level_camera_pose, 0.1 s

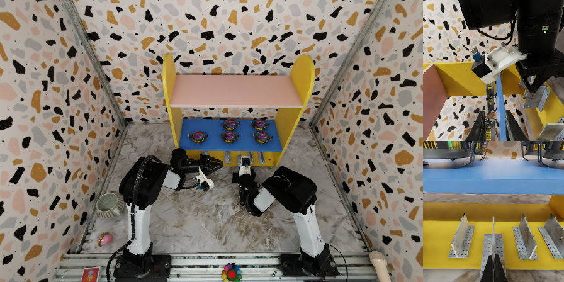R 155 813 531, 1 15 99, 100 0 -1, 2. L 47 727 473, 100 0 10, 0 100 0, 21. Camera 880, 1 77 64, 100 -1 0
R539703383501515599600500499002 L512682368600500510500600500021

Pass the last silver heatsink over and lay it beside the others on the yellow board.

R539706388500515599600498500000 L512682368600500510500600500022
